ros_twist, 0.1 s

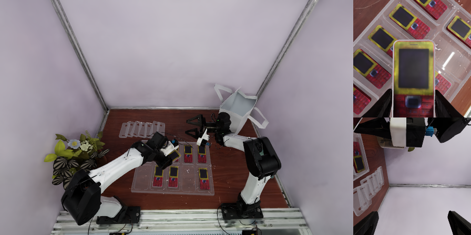R 364 -45 241, 2 100 -1, -2 1 100, 94. L 233 70 130, 22 -43 -88, -82 -56 7, 55. Camera -127 56 903, 65 -5 -76, -4 -100 3

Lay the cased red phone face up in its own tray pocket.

right_twist: {linear: {x: -0.005, y: -0.089, z: 0.113}, angular: {x: 0.01, y: 0.00, z: -0.13}}
right_gripper: {position: 0.094}
left_twist: {linear: {x: -0.058, y: -0.082, z: -0.029}, angular: {x: -0.02, y: 0.00, z: 0.50}}
left_gripper: {position: 0.015}
